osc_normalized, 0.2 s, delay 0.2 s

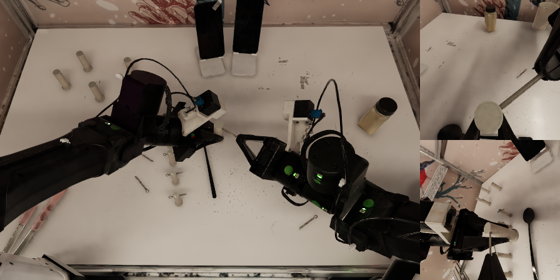R 260 -28 191, 65 70 -29, 22 -54 -81, 3. L 301 23 141, 21 -83 -51, -97 -24 0, 19. Camera 9 30 700, 44 1 -90, 1 -100 -1

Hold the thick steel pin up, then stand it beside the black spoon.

[0.007, 0.011, -0.029, 0.097, -0.100, -0.014, 1.00, 0.006, 0.003, -0.001, 0.000, 0.000, 0.000, 1.00]
